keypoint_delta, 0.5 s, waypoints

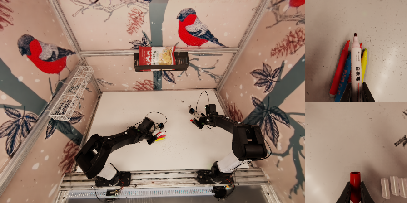R 303 831 484, -37 82 43, 64 -11 76, 16. L 8 819 359, 48 84 26, 47 1 -88, 15. Camera 881, -1 77 64, 100 1 0

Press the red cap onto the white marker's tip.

R454489484466463523430452504 L507470451473496559476496524
